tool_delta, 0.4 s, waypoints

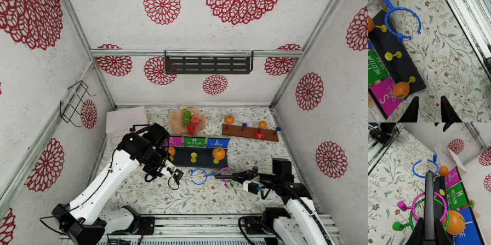R 227 715 275, -91 32 26, 1 -63 78, 14. L -74 657 285, 31 95 7, -51 23 -83, 29. Camera 894, 0 78 63, 100 0 0

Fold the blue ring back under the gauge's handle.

R514495566512521449486 L531529526506518544504
